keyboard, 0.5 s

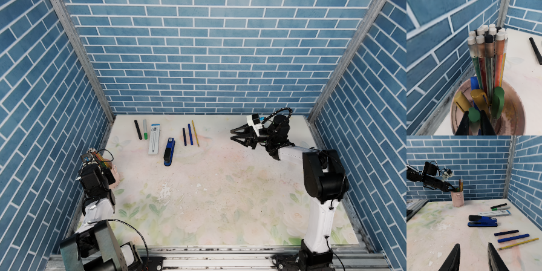R 138 675 567, -100 0 5, 5 0 100, 30. L -418 759 435, -48 47 74, 85 2 53, 12. Camera 888, 1 77 64, 100 -1 0

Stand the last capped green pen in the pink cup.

L> x12
